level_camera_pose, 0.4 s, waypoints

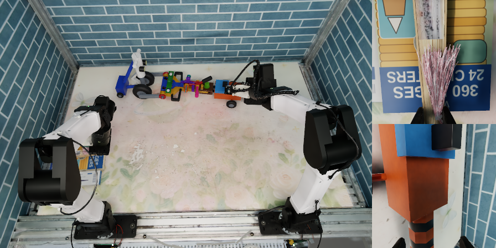R 249 737 605, -4 70 71, 4 -71 70, 55. L -333 784 354, -34 94 -3, -8 0 100, 20. Camera 833, -1 86 51, 100 1 0
R562684401496570571504429570055 L417696338466594497492500600020

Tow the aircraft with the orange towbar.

L417699339466594498492499600003
